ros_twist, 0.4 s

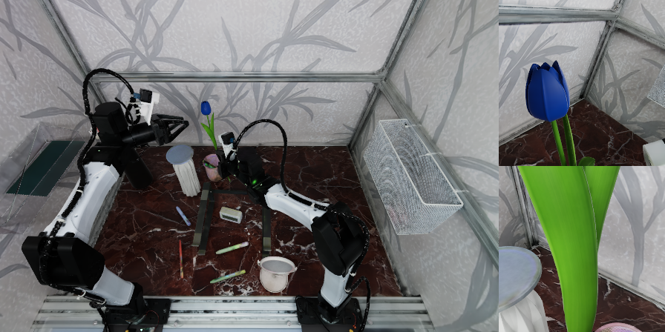R 436 54 285, 74 65 -15, 65 -76 -8, 2. L 432 150 424, 54 -83 -10, -77 -54 34, 46. Camera -119 -54 885, 64 0 -77, 0 -100 0

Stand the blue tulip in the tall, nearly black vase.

right_twist: {linear: {x: 0.001, y: 0.001, z: 0.007}, angular: {x: 0.01, y: -0.02, z: 0.00}}
right_gripper: {position: 0.000}
left_twist: {linear: {x: 0.000, y: -0.001, z: 0.001}, angular: {x: -0.01, y: -0.02, z: -0.01}}
left_gripper: {position: 0.046}
